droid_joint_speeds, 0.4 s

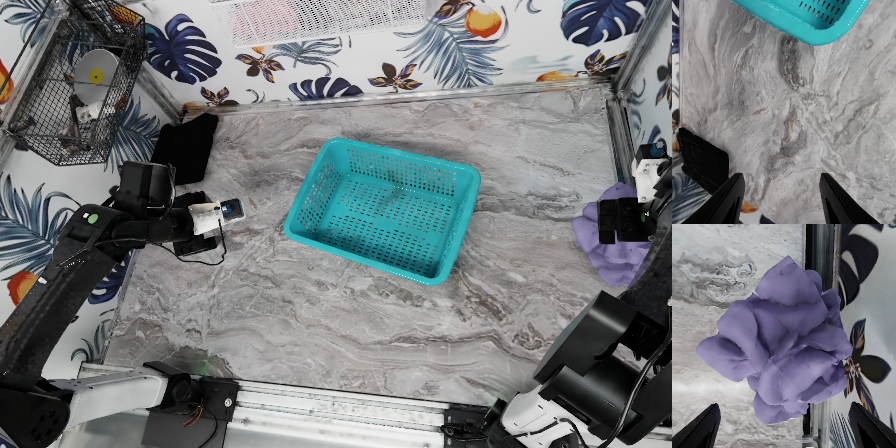R joints -33 101 88 -61 -6 -33, 332 -506 138, 26 -6 -96, -1 -100 5, 93. L joints -14 77 71 -57 0 63, 314 229 194, 45 -10 -89, -88 -26 -41, 54. Camera 12 -210 843, 41 26 -88, 11 -97 -24

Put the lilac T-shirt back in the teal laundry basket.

[-0.16, -0.20, -0.38, 0.12, -0.05, -0.08, 0.00, 0.00, 0.00, 0.00, 0.00, 0.00, 0.00, 0.41]
